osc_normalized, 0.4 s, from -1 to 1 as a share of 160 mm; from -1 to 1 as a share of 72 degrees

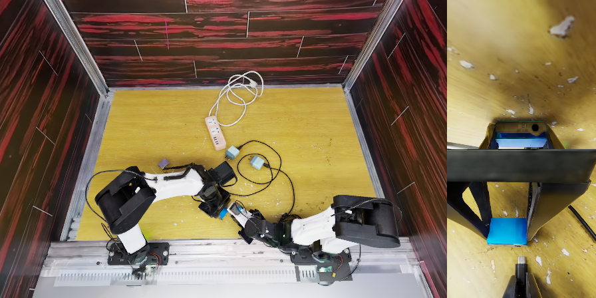R 112 -29 14, 50 60 -63, 78 -62 3, 10. L 136 25 15, -19 -28 -94, 77 -64 3, 40. Camera -143 12 951, 50 0 -86, -1 -100 -1

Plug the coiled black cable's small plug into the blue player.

[0.004, 0.027, 0.004, 0.000, 0.000, 0.000, 1.00, 0.031, -0.004, -0.010, 0.011, 0.002, 0.000, 1.00]
